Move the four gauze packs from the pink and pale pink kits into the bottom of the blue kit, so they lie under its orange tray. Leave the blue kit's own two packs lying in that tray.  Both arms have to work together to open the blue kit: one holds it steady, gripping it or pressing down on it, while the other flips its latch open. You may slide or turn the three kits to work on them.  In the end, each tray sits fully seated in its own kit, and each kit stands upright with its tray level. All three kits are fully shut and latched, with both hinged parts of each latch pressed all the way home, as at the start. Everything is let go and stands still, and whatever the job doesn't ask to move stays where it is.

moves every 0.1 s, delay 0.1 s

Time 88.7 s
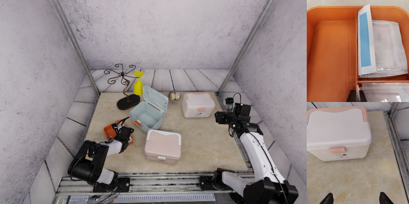C550 R605662369502565576600500496058 L439717354461572558583499556003

L499501498
L499501498
L499501498
L499501498
L499501498
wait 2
R498502504 L499501499499500500514
R496505509499501500500 L499500499499500500514
R488513518497499500500 L500499500499500500510
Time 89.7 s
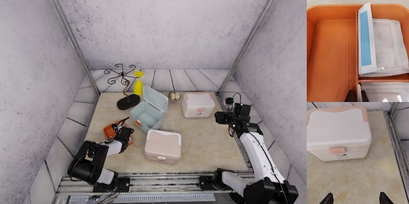C550 R604663369502566575600500497058 L438719352460574555583503556015

R483519526496499500500 L502495505
R482518528496499500500 L502495506
R482515530497499500500 L502494505502500499500
R482512532499499500500 L502493504501500499500
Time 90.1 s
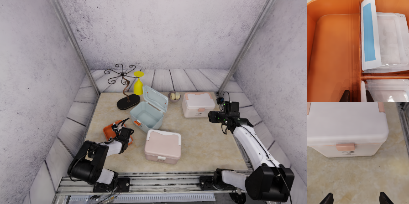C550 R597672376498573568600500502058 L438719352460574554583504556016

R482511534499499500500 L501492503500500500500
R483511531499499500500 L501484504
R485510528499500500500 L502476506
R491503519 L503470512505500498500
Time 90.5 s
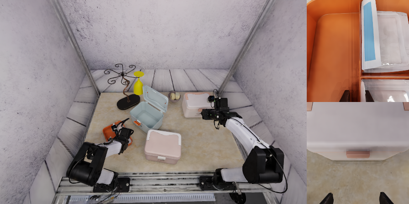C550 R590679384496576564600500506058 L438717350459575551582506556016

R497497512 L505467516508500497500
R501493507502502500500 L504477514506500498500
R502492506503502500500 L504485512505501498500
R502494505 L503487506500502500514
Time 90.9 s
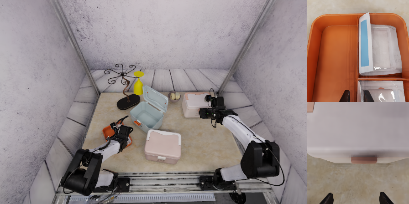C550 R589680386496576565600500505058 L438712351460574553583505556019

R501495504 L504485501497503500514
R501496503 L506469506499507500521
R501497503 L507457512502511498514
R500498502 L508458514503512497508
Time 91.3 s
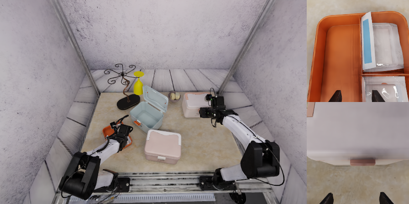C550 R589679387497575566600500504058 L438706350461575553585508552042

L505458516503515497506
L503459516503518497506
L503458517504519497500
L505452519506522496507
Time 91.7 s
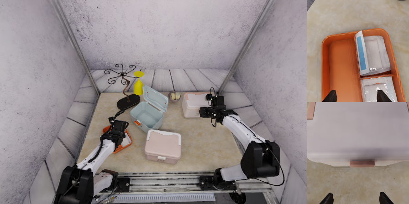C550 R589678387497575566600500504058 L436695353468575558590506542048

L506449520506524496507
L506452518506523496500
L505451518507522496506
L504452517508520497506
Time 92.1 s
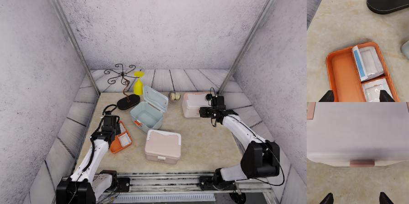C550 R589678387497575566600500504058 L434682356480574564597504525058

L503452517509518497500
L504455517509516497500
L503460515509513497500
L502465515509509498500
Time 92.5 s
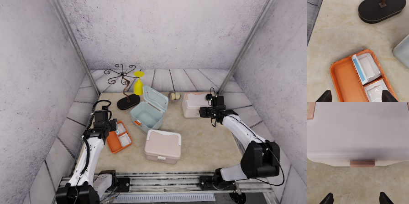C550 R589679387497575566600500504058 L432673358487572568599502516059

L501470514508507498500
L501473514508505498500
L500474514508504498500
L500474514508504498500
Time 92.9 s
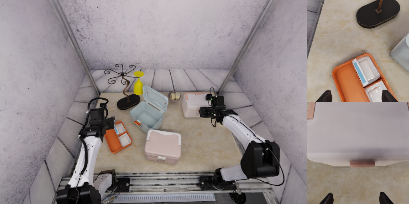C550 R589679387497575566600500504058 L431670359489571569599502514059

L499474514509504498500
L499473514509503498500
L500474514509503498500
L502476514508503498500
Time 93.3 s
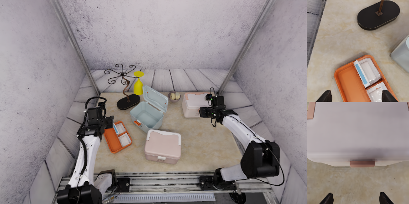C550 R589679387497575566600500504058 L429668359489570570599502513059

L502478513508503498500
L503481512507503498500
L503481512508503498500
L503481512508503499500
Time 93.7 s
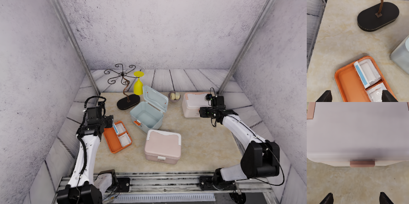C550 R589679387497575566600500504058 L429667360489570570599502513059

L503480513508503499500
L502481512508502499500
L501485510506502499500
L500492506504501499500
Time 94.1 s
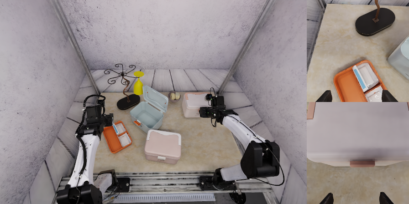C550 R589679387497575566600500504058 L430663362492566574599500511059

L500497503
hold
hold
hold
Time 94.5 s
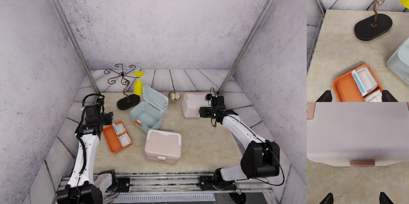C550 R589679387497575566600500504058 L430662363492565576599499511059

L500502499
L500502499
L500502499
L500502499
L500502499
L500502499
L500502499
L500502499
L500502499
L500502499
hold
L500502499
R501503502498499500500
R501507503496499500500
R504516512492499500500
R507523515488499499500
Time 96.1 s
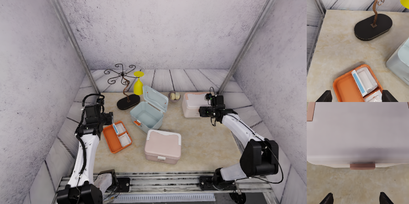C550 R589679390497576565600500504058 L430662363492565576599499511059

R506522511489498500500
R506522506491499500500
R505518503493499501500
R503516506494499501500
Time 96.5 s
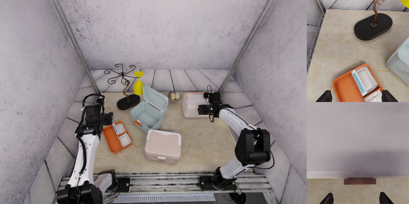C550 R590685396498581559600499505058 L430662363492565575599499511059

R503514505495499501500
R502513502496499501500
R502512500497499501500
R502510501
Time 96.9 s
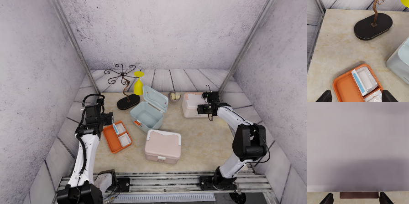C550 R590689398498583556600499505058 L430662363492565575599499511059

R502510503
R502510503
R502510502498499501500
R502507502
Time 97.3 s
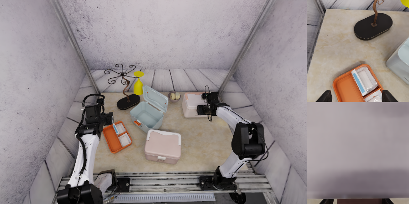C550 R590692398498584555600499505058 L430662363492565575599499511059

R502504501
R502501501500500501495
R502500501500500501495
R501500501500500501493
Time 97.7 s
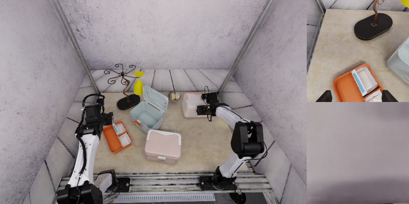C550 R590693398498584554600499505054 L430662363492565575599499511059

R502500501500500501493
R501500501500499501493
R500500500500499501493
R499500500500499500493
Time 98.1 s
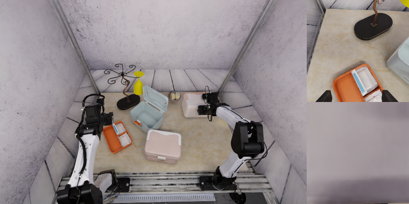C550 R591693399498584554600500505044 L430662363492565575599499511059

R498500500500499500493
R499500500500499500493
R499500500500500500495
R499500500500500500495
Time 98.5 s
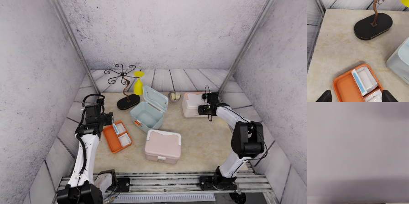C550 R591693399497584554600500505043 L430662363492565575599499511059

R499500500500500500507
hold
hold
hold
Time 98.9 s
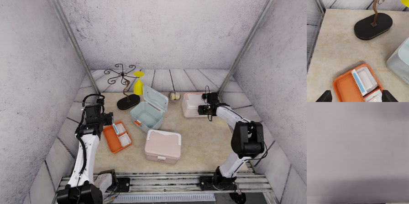C550 R591693399497584554600500505043 L430662363492565575599499511059

R499500497500502500500
R499500493500504500500
R492500481500506500500
R485500469500508500500
R479501457499509500500
R477500451498509500500
R486500463498508500500
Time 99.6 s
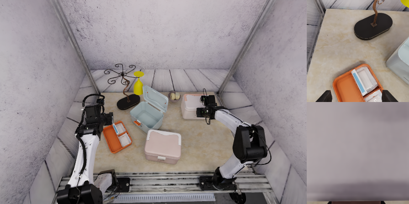C550 R585693390500583556600500500043 L430662363492565575599499511059

R489500463498509500500
R490500463499510500500
R492500465499509500500
R492499466499508500500
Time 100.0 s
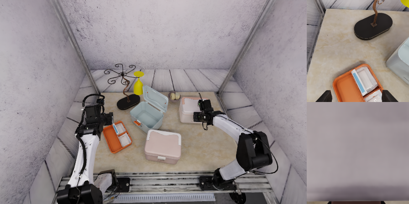C550 R579693381502583555600500497043 L430662363492565575599499511059

R494499471499508500500
R496499472499509500500
R497499473499508500500
R500499477499507499500
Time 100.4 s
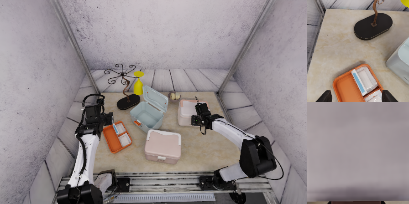C550 R576693376503584555600500494043 L430662363492565575599499511059

R501499480500507499500
R502499482500506499500
R502498482500505499500
R502498482500504499500
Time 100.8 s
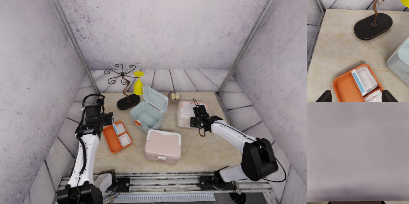C550 R574693373504584554600500492043 L430662363492565575599499511059

R501498483500504499500
R501498484500504499500
R503498487500504499500
R505498489500504499500
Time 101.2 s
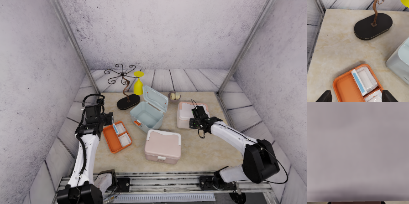C550 R572693370505584554600500491043 L430662363492565575599499511059

R506498490501504499500
R506498490501504499500
R506498490501504499500
R506498491501503499500
R506498493500503499500
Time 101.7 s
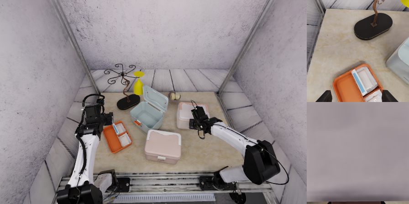C550 R572693369505584554600500491043 L430662363492565575599499511059

R506498497500503499500
R504498499
R504498501
R503498501
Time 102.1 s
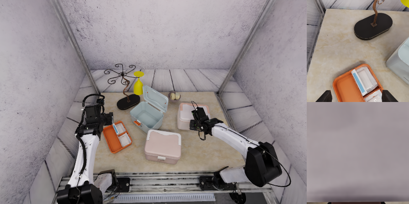C550 R573693367506585553599500489043 L430662363492565575599499511059

R502498502
R502498502
R502498502
R502499502
R501499501
R501499501
R501499501
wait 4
R500502495496499500500
R500505488490499500500
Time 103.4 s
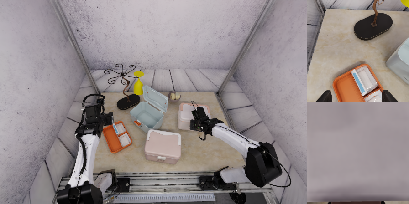C550 R573693367506584553599500488043 L430662363492565575599499511059

R500505484482499501500
R499504482475498503500
R497505482470498505500
R496508476466498506500
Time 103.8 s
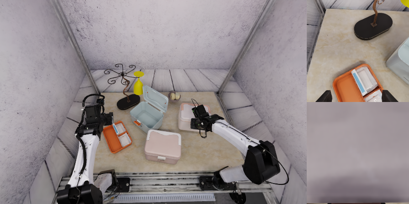C550 R574690367507590543599499487043 L430662363492565575599499511059

R496508474464498506500
R496505474464498506500
R495502482469498506500
R495500489475499506500
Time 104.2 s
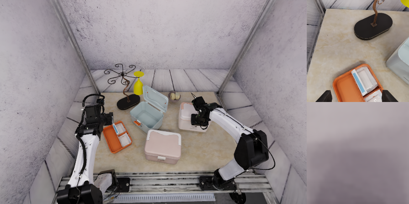C550 R574688368505598521599498487043 L430662363492565575599499511059

R495503487480499505500
R495507484484498505500
R494509487491499504500
R494509494496499503500
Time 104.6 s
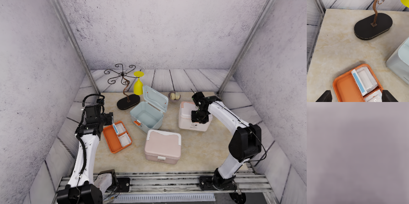C550 R574686369504599514599498487043 L430662363492565575599499511059

R494508497504500502500
R495507499511500501500
R496503499517500500500
R496497502521501499500
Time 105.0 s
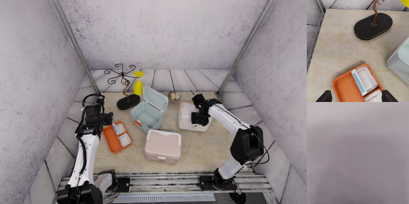C550 R575689368505597522599498487043 L430662363492565575599499511059

R495495503522501499500
R495494505523501500500
R494494509524501500500
R494495510524501501500
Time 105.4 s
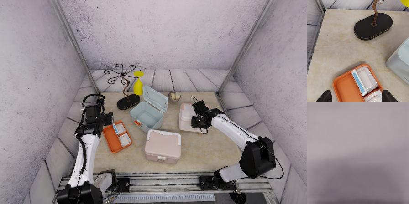C550 R575688366508590542599498487043 L430662363492565575599499511059

R493499510523500500500
R494501510522500500500
R494498513524500500500
R495492515526501500500
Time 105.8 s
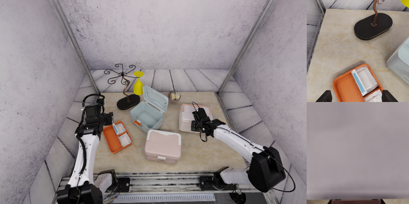C550 R575692364510580559599497487043 L430662363492565575599499511059

R494486516529501500500
R494480517531501500500
R494477517532501501500
R493475517533500501500
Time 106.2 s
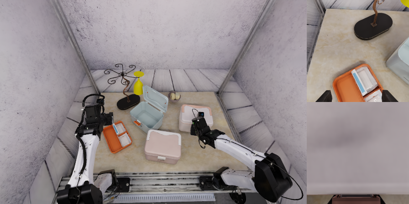C550 R575692364512567574599498486043 L430662363492565575599499511059

R493473516535500501500
R492470515536500501500
R492472513535500501500
R492475510534499501500
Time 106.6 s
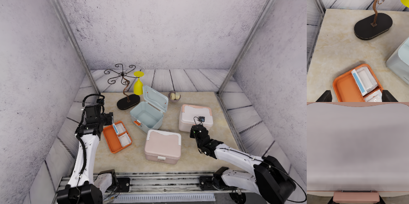C550 R575692364513546588599499486043 L430662363492565575599499511059

R493481509526499501500
R493484507519498501500
R493488506512497501500
R493491504509497501500
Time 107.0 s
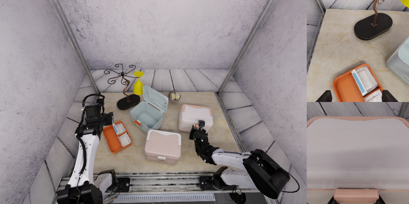C550 R575692364514531594599499486043 L430662363492565575599499511059

R493494503507497501500
R493497502505497500500
R494500501504497500500
R494502501503497500500
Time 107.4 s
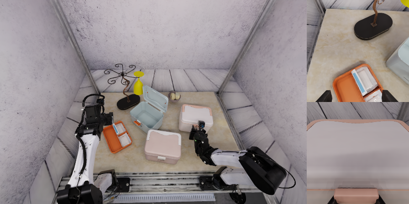C550 R575692364514527595599499485043 L430662363492565575599499511059

R494501501502496500500
R493501501502496499500
R493501501501496499500
R493501501501496499500
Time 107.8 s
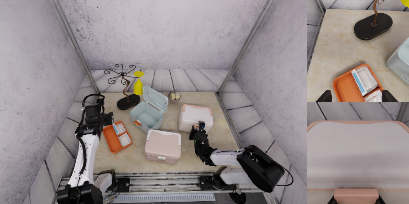C550 R575692364515526595599500485043 L430662363492565575599499511059

R494501501501496500500
R493501501501496500500
R494501501500496500500
R494501501500496500500
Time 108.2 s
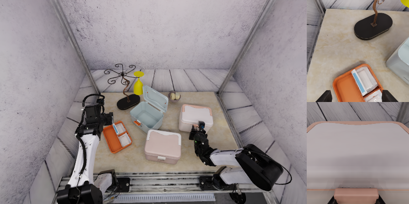C550 R575692365514525596599499485043 L430662363492565575599499511059

R494501500499497500500
R494502500499497500500
R495502500499497501500
R496502500
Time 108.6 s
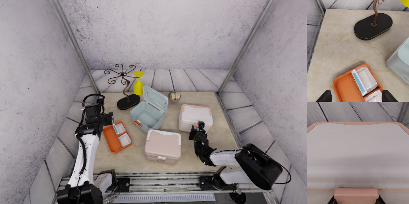C550 R575692365514525596599499486043 L430662363492565575599499511059

R497502500
R498502500
hold
hold
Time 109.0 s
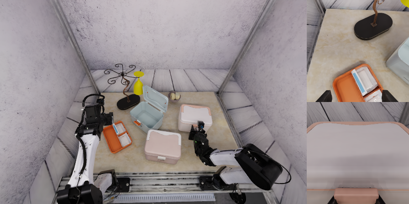C550 R574692365512525596599499488043 L430662363492565575599499511059

R500501500500500500515
R501501500500500500515
R501501500499500500510
R503502499
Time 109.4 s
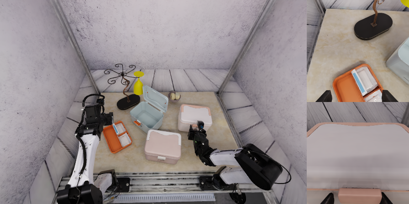C550 R573692365510525596599500490057 L430662363492565575599499511059

R503502499
R503502499
R506507494496502496500
R508511489492503494500
R507505482490502494500
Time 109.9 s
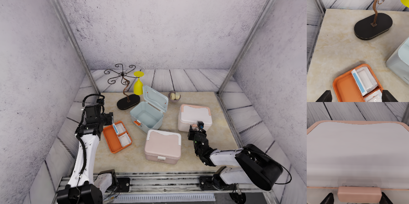C550 R573693364511527596599498490057 L430662363492565575599499511059

R505499477489501494500
R503496481484501498500
R502499487478501500500
R503504492472502501500
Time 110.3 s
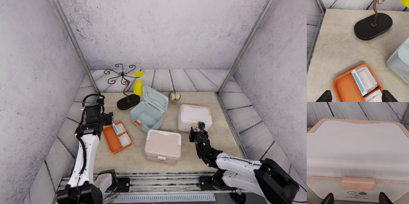C550 R572687360509534594600498491057 L430662363492565575599499511059

R503509492469501502500
R505511491467501502500
R505511490467500502500
R504511489466500502500
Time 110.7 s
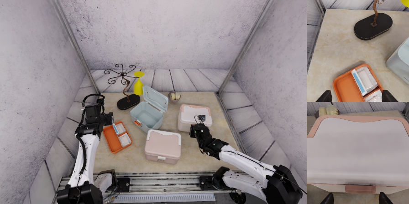C550 R572683362508556583600499491057 L430662363492565575599499511059

R503510488466500502500
R503508488466500503500
R503507487467500503500
R504504489468500503500
